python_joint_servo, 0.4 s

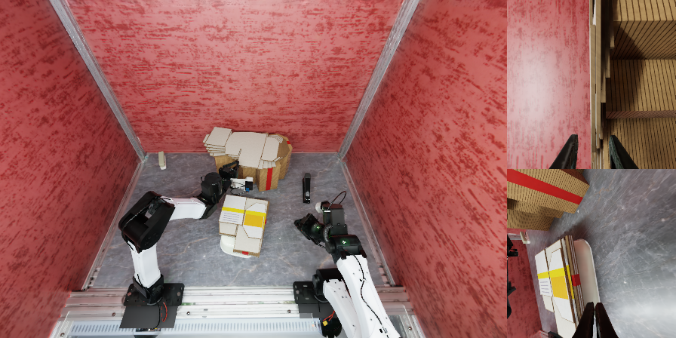R joints 4 36 33 -44 -24 47, 204 -224 148, 59 44 -68, -31 -65 -69, 0. L joints -35 109 55 52 -8 89, 454 15 197, 90 -45 -3, -2 2 -100, 26. Camera -156 -41 891, 65 -2 -76, -2 -100 1
right.servo_j([0.063, 0.633, 0.573, -0.764, -0.417, 0.819])
right.gripper.move(0.000)
left.servo_j([-0.602, 1.897, 0.966, 0.915, -0.147, 1.562])
left.gripper.move(0.026)

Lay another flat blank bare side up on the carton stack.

left.servo_j([-0.599, 1.908, 0.987, 0.908, -0.145, 1.561])
left.gripper.move(0.000)
